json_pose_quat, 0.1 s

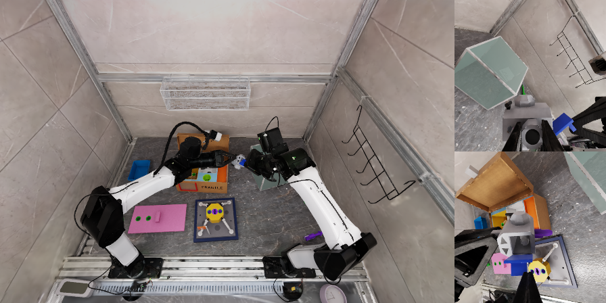R 295 -140 320, 50 38 -78, -22 -81 -54, 0. L 347 -75 300, 30 -92 -23, -53 -37 77, 20. Camera -131 -48 905, 65 -1 -76, 0 -100 1
{"right": {"position": [0.295, -0.140, 0.320], "rotation": [0.249, -0.926, 0.178, -0.220], "gripper": 0.000}, "left": {"position": [0.347, -0.075, 0.300], "rotation": [0.546, 0.773, -0.136, 0.291], "gripper": 0.020}}

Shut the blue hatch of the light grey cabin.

{"right": {"position": [0.292, -0.144, 0.326], "rotation": [0.246, -0.926, 0.179, -0.225], "gripper": 0.001}, "left": {"position": [0.340, -0.078, 0.288], "rotation": [0.540, 0.787, -0.139, 0.265], "gripper": 0.000}}
